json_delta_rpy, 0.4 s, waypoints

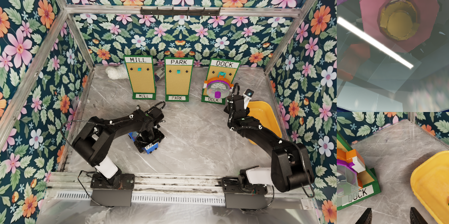R 363 -289 150, 77 -32 -55, -48 -86 -16, 46. L 172 137 39, -14 -11 -98, 61 -79 0, 91. Camera -187 37 990, 51 2 -86, 3 -100 0

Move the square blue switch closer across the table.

{"right": {"position": {"x": -15.2, "y": -46.0, "z": -20.3}, "rotation": {"roll": 11.8, "pitch": 18.0, "yaw": -7.9}, "grip": 0.37}, "left": {"position": {"x": 0.6, "y": 2.0, "z": -1.0}, "rotation": {"roll": 0.7, "pitch": -0.4, "yaw": -0.4}, "grip": 1.00}}
